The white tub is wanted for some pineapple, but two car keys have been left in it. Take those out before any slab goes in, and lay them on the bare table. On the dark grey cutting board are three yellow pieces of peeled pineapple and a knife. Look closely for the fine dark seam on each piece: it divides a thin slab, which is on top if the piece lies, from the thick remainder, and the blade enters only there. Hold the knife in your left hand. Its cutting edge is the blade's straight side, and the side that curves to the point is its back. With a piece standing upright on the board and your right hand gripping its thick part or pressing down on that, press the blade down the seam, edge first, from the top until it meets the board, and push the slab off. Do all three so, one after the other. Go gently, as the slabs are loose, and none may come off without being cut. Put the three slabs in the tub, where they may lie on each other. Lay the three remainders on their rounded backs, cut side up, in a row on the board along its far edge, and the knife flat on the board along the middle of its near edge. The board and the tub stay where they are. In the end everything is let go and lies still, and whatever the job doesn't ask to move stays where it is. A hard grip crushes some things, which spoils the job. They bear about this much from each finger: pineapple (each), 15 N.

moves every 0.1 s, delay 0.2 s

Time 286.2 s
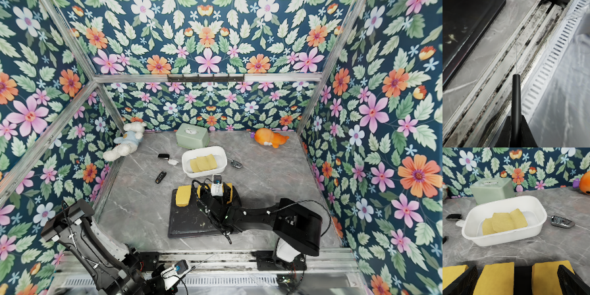C551 R491688349490532594599512507086 L467701263557574536552501415009

R539502509498502494500
R536502508498501493500 L502501513496503498492
R539507508497501492500 L504501525492506496492
R549508509497502491500 L504502535489508495492
R538506507498502493500 L504504519493511498492
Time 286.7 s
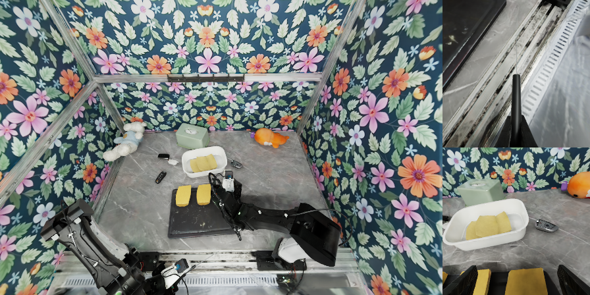C551 R504687353491535593599510506086 L467701266558574535553499415009

R535505505497500493500 L507505512492515498492
R537507506496500492500 L509507511491518498492
R548507508496501492500 L508508523488517496492
R537508505497501493500 L509502509491518494492
R534509504496499493500 L513500502490522492492
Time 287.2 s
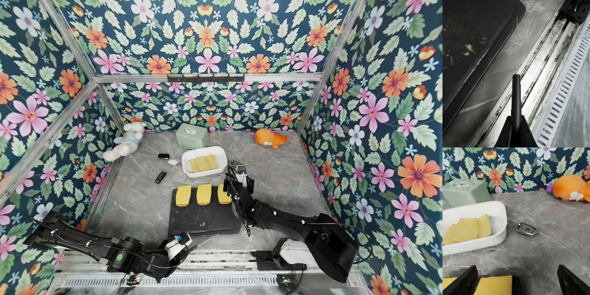C551 R521685358496537593600507502086 L467702284562574526554484417009

R535510505495499492500 L515502503489525492492
R546509507495500492500 L514501516486521491492
R534508504496500493500 L513499506490520491492
R516510499496498494500 L517495503489524487492
R503512496496497495500 L520488510489524483492
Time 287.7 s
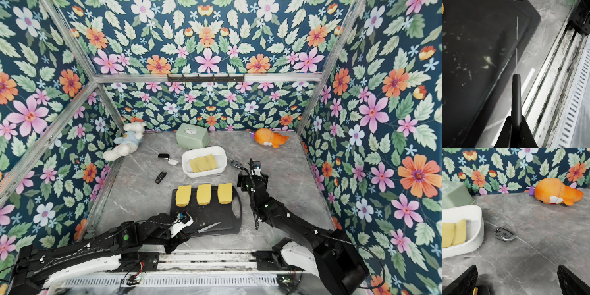C551 R535684362499538592600504499086 L467704295564575513549473417009

R503512496497499495500 L520485523489520482492
R505510497498500496500 L521490521489521481492
R506509498498501496500 L520494514489522480492
R506508498498501497500 L517494510491520479492
R504505499 L514491505494515482492
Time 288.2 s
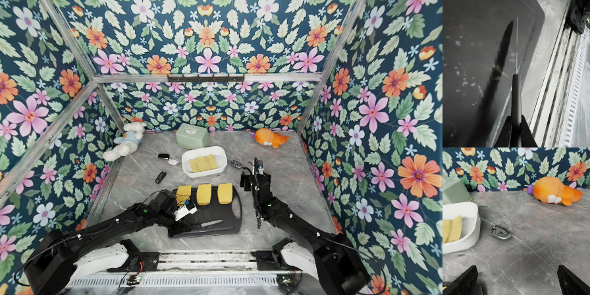C551 R536686362497541591600502502086 L469709304568572489536454419009

R503504499 L512493498496512483492
R503502500 L510495494496510485492
R502501500 L508500494494508487492
R502501501 L507501496495507489492
R502500501 L507499497495506489492
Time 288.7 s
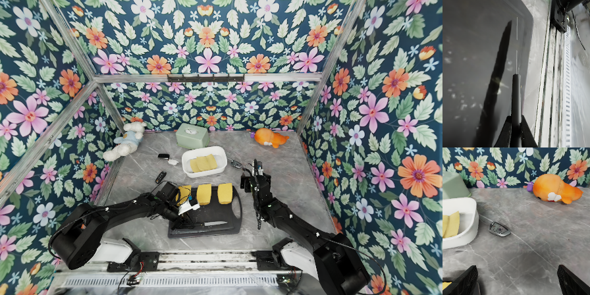C551 R536687361498542591600500503086 L471712307573563473519443420009

R502500501 L507498498496505489492
R502500501 L507498498495505489492
L507499498495504490492
L506497497495504491492
L505496497496503492492
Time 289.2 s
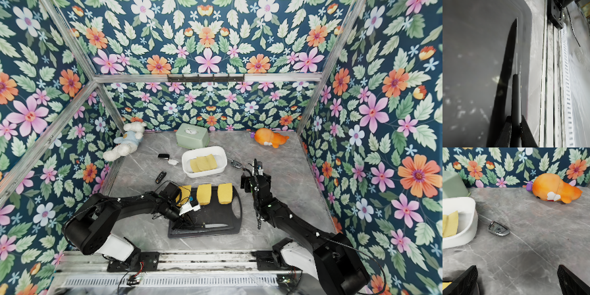C551 R537687361498542591600500502086 L472715307574559468514440421009

L504494497497502493492
L503494496497501494492
L503494496496501494492
L503494496496501494492
L503494496496501494492
